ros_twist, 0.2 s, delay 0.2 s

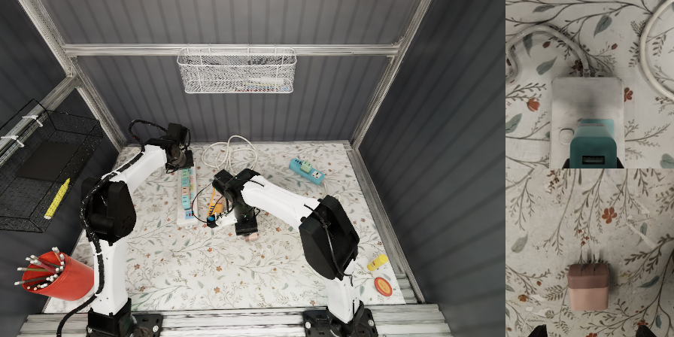R 273 -39 91, 1 -1 -100, 98 18 0, 59. L 547 215 98, 49 9 -87, 17 -99 0, 26. Camera -52 -61 793, 63 -1 -77, -2 -100 0

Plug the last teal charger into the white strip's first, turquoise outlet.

right_twist: {linear: {x: -0.005, y: 0.008, z: -0.098}, angular: {x: 0.05, y: 0.01, z: 0.07}}
right_gripper: {position: 0.068}
left_twist: {linear: {x: 0.002, y: 0.003, z: -0.016}, angular: {x: 0.00, y: 0.00, z: 0.00}}
left_gripper: {position: 0.010}
